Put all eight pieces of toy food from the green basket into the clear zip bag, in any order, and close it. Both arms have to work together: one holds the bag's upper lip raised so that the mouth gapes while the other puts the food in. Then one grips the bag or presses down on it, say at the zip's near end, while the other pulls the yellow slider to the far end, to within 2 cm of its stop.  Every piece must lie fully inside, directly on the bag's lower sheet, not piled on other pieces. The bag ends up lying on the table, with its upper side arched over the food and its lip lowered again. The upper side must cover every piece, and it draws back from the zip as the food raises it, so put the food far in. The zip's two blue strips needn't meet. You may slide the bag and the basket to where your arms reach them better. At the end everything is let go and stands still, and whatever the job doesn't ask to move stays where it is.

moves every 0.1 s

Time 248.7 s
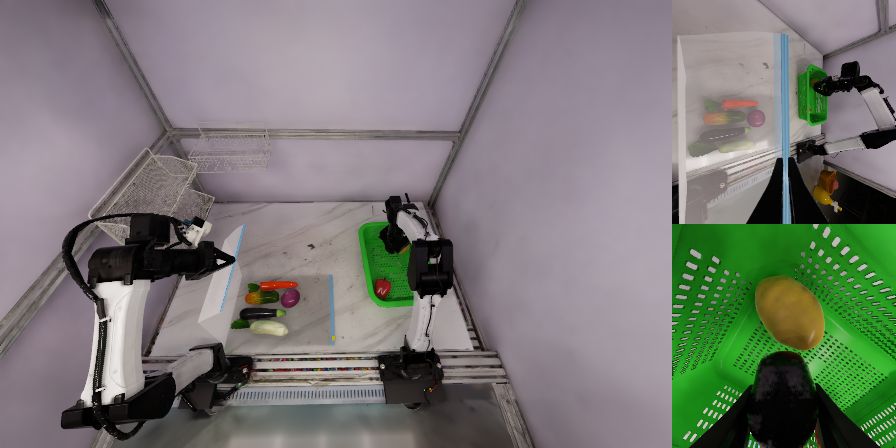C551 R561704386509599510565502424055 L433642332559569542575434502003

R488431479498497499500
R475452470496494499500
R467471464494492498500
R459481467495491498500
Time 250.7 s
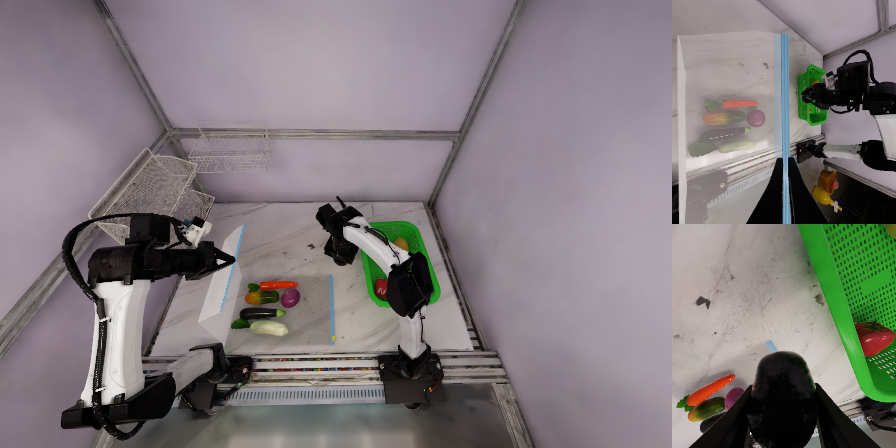C551 R507690361503599510592501461055 L433642332559569542575434502003

R472514487500495497500
R468519486500494496500
R474516489500495496500
R472514489501495497500
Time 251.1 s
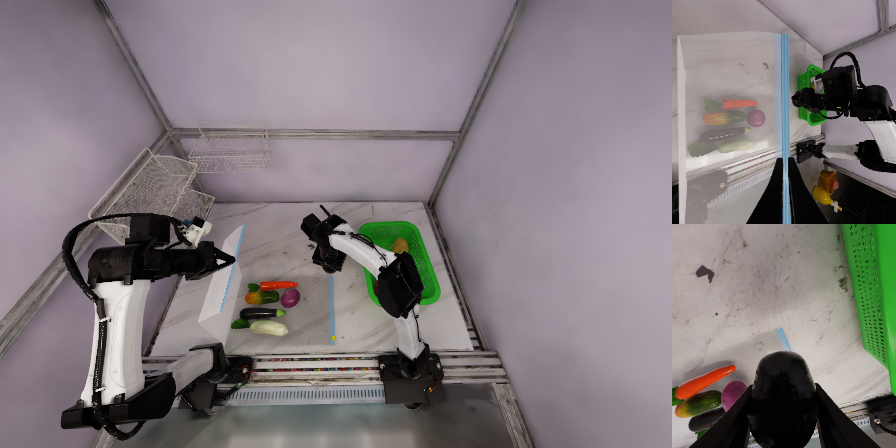C551 R497696356504600509595499469055 L433642332559569542575434502003

R470511490502494498500
R465512490503493499500
R471509492503495499500
R471512491502495499500
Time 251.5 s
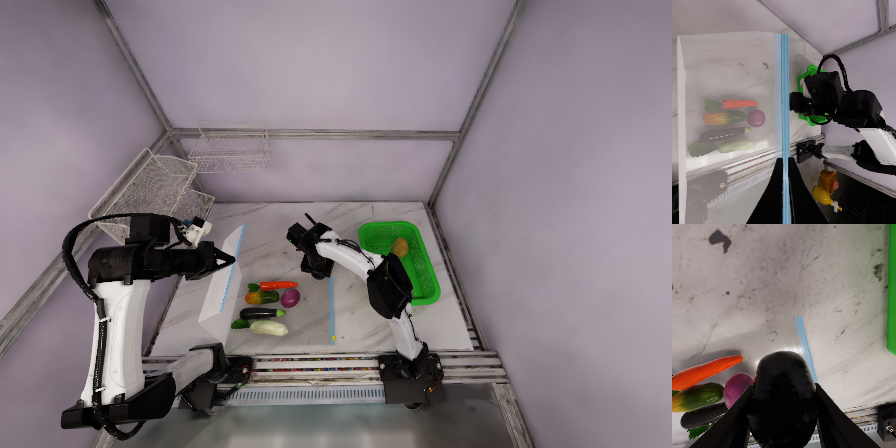C551 R487700352503599510597499477055 L433642332559569542575434502003

R471514492502495498500
R466518491502494498500
R473516492502495498500
R481521494502497498500
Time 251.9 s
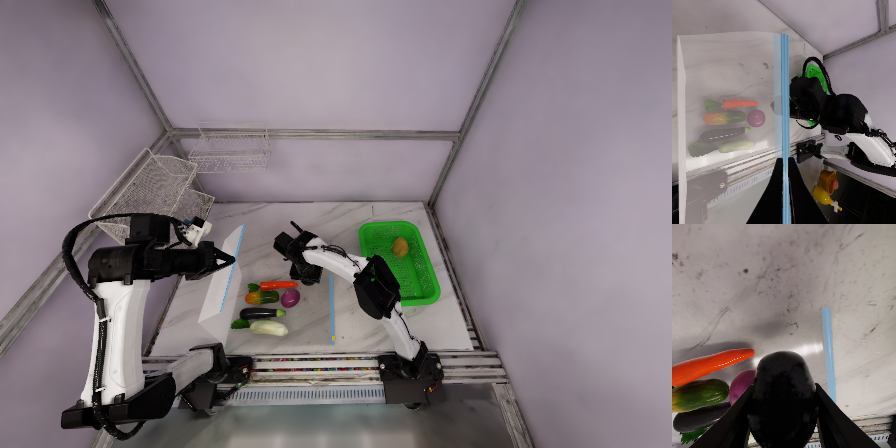C551 R478706349503599510599499485055 L433642332559569542575434502003

R489523499
R491526502
R494529500501501498500
R497525499501501497500
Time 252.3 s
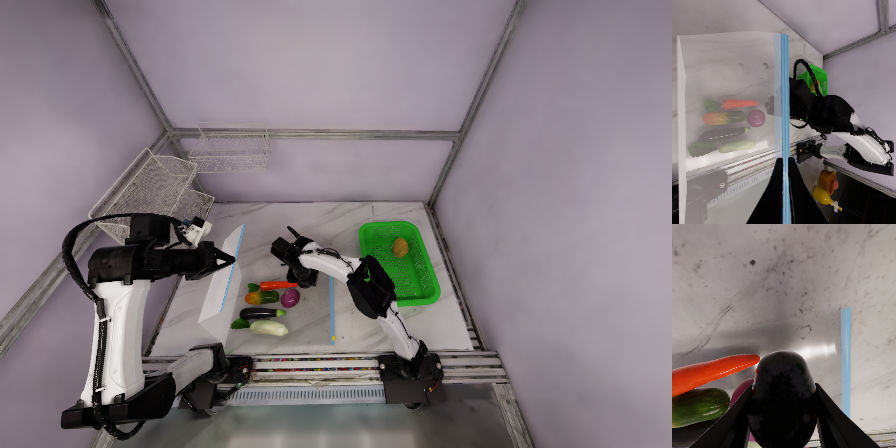C551 R475712349502599510599500485055 L433642332559569542575434502003

R498521498
R499517498
R500516498
R502516497501501497500
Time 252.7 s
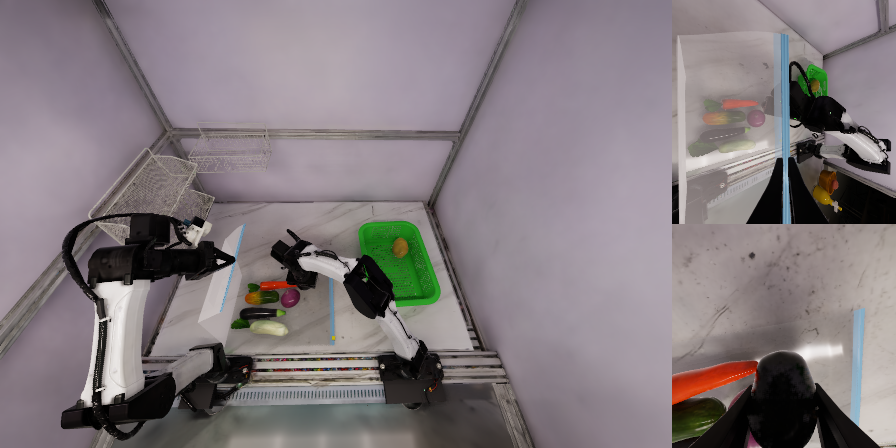C551 R474716350501599511599501485055 L433642332559569542575434502003

R502516497501501497500
R502516497501501497500
R502515497501501497500
R502512497501501497514
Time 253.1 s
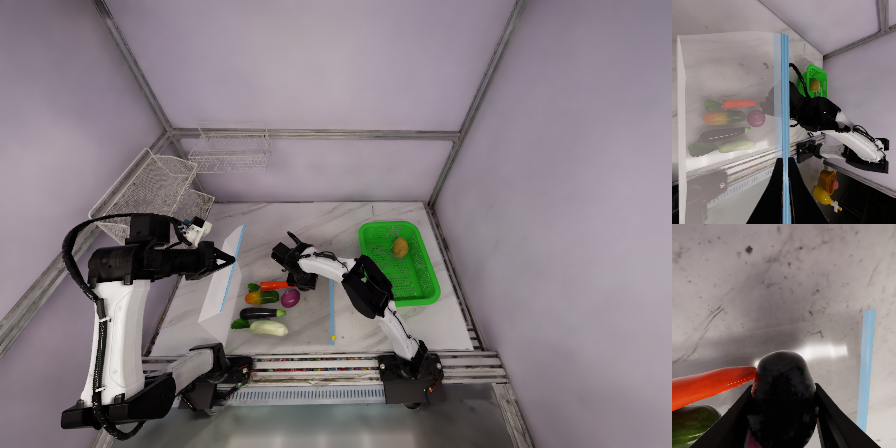C551 R473719350500599511599501485057 L433642332559569542575434502003

R503509496500501496511
R503507497500501496506
R503507496500501496500
R503506496500501496500
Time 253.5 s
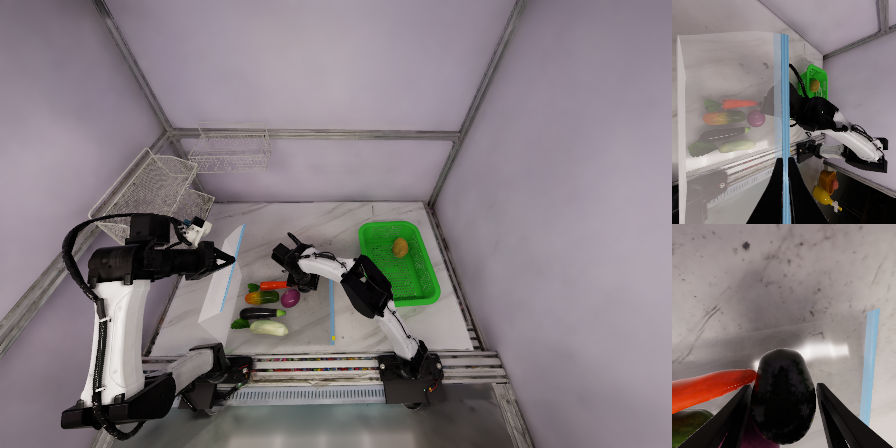C551 R473720350501599511599501485066 L433642332559569542575434502003

R503504497501501497500
R503503497500501497500
R503502498
R503502499
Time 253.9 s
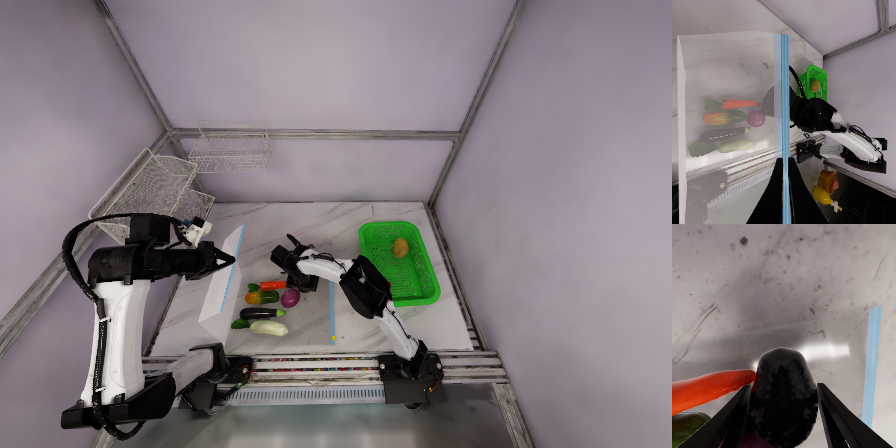C551 R473721349502599512599500485066 L433642332559569542575434502003

R502501500
hold
hold
hold
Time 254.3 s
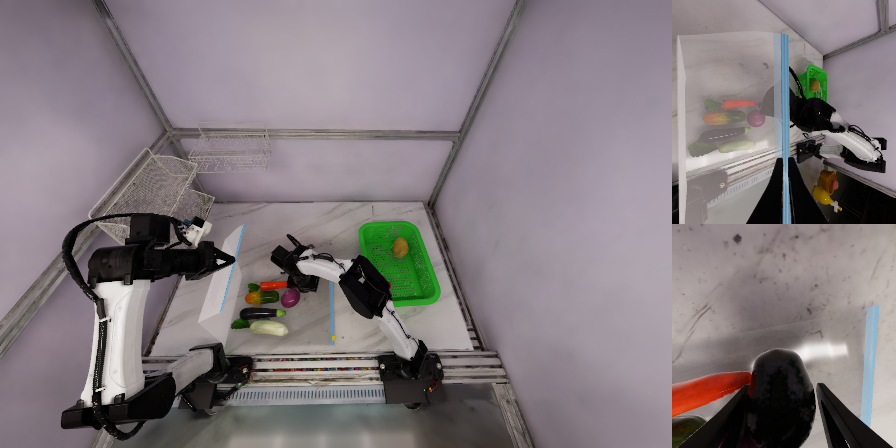C551 R474721349504599512599498484066 L433642332559569542575434502003

hold
hold
hold
hold
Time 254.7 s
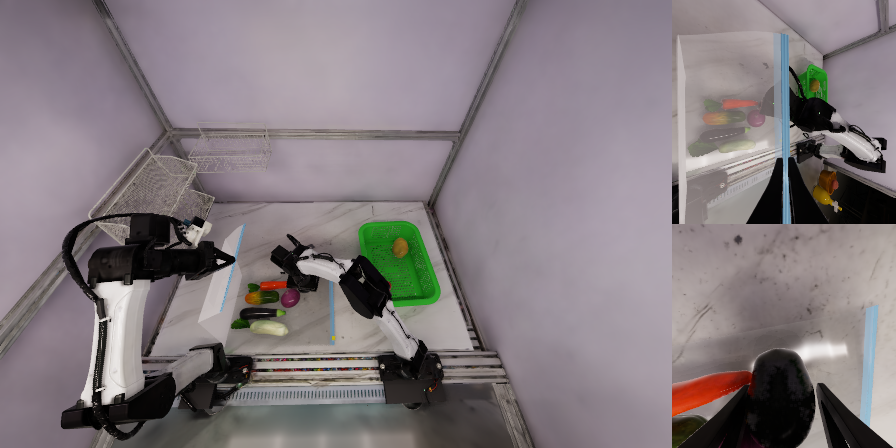C551 R474721349503599512599498484066 L433642332559569542575434502003

hold
R500482497
R500463495
R512449498502500499500
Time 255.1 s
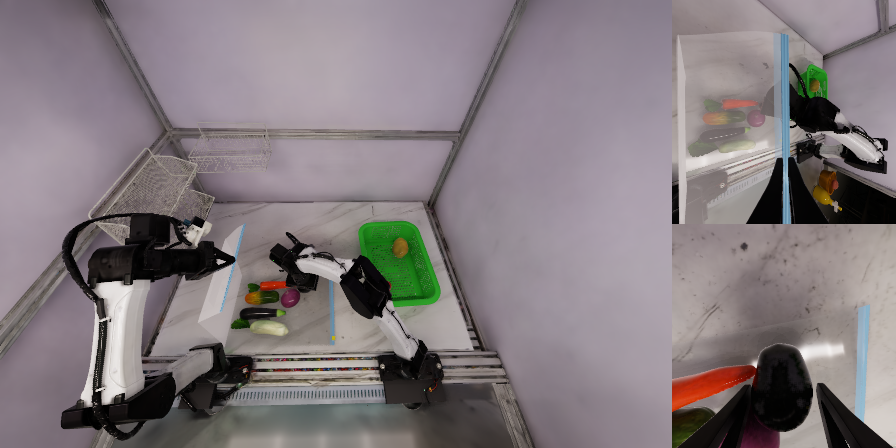C551 R473717349504599511599498484066 L433642332559569542575434502003

R526441500503500498500
R544438504505500496505
R553434509506500495505
R556443513507499495506
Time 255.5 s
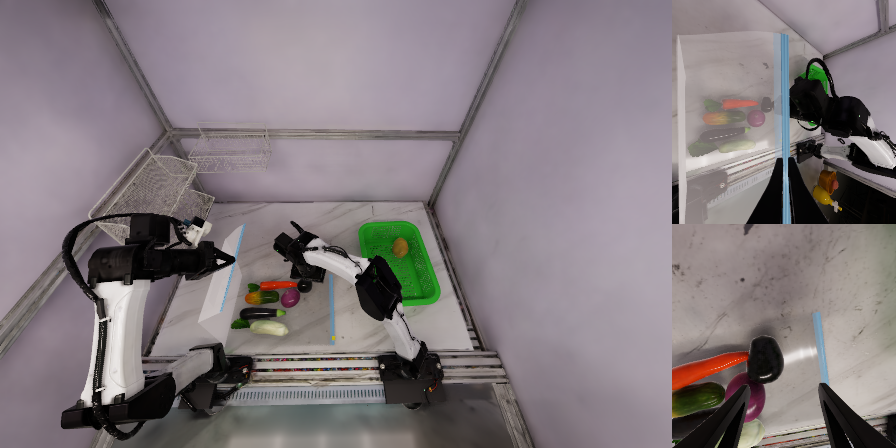C551 R482701351507599515598496483071 L433642332559569542575434502003

R555458512506499494500
R551470509504498493500
R550480510504497494500
R549484512504497495500
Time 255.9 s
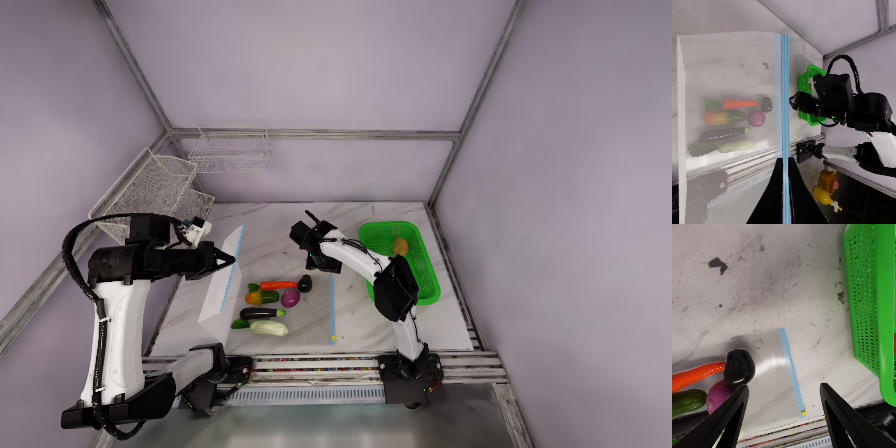C551 R498694355513598518598490482073 L433642332559569542575434502003

R550485514505497496500
R547485518507497497507
R545487519508496497507
R544489520508496498500
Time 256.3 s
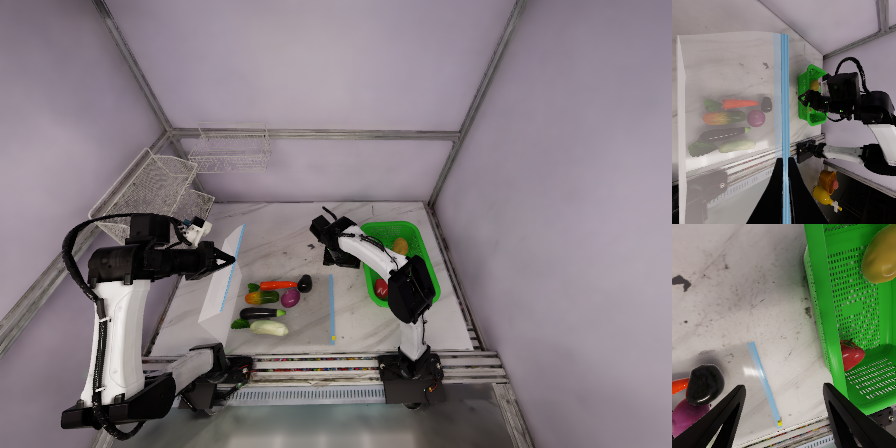C551 R513693359519596519597485481079 L433642332559569542575434502003

R529489515507496499500
R529489516507496499500
R531489517508496499500
R539490518508496498500
